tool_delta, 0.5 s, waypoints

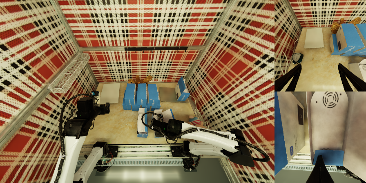R 164 681 166, -4 97 23, 100 3 4, 0. L -249 509 300, -1 61 79, 100 0 1, 92. Camera 799, 0 77 63, 100 1 0

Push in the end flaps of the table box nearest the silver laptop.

R532505464493508496500 L504500510499500502501
